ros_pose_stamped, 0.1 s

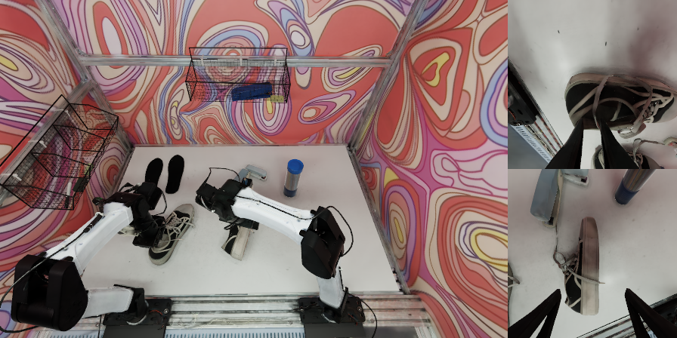R 257 -32 157, 37 -21 -90, -31 -94 10, 82. L 199 271 93, -2 0 -100, 99 -13 -2, 22. Camera -118 -57 873, 63 -1 -78, -1 -100 0
right_pose: {position: {x: 0.2567, y: -0.0323, z: 0.1567}, orientation: {x: 0.965, y: -0.145, z: 0.204, w: 0.080}}
right_gripper: {position: 0.0824}
left_pose: {position: {x: 0.1990, y: 0.2706, z: 0.0927}, orientation: {x: -0.752, y: -0.660, z: 0.008, w: 0.008}}
left_gripper: {position: 0.0215}

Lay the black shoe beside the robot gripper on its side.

right_pose: {position: {x: 0.2567, y: -0.0324, z: 0.1566}, orientation: {x: 0.965, y: -0.145, z: 0.204, w: 0.081}}
right_gripper: {position: 0.0820}
left_pose: {position: {x: 0.2074, y: 0.2701, z: 0.0818}, orientation: {x: -0.746, y: -0.666, z: 0.003, w: -0.004}}
left_gripper: {position: 0.0210}
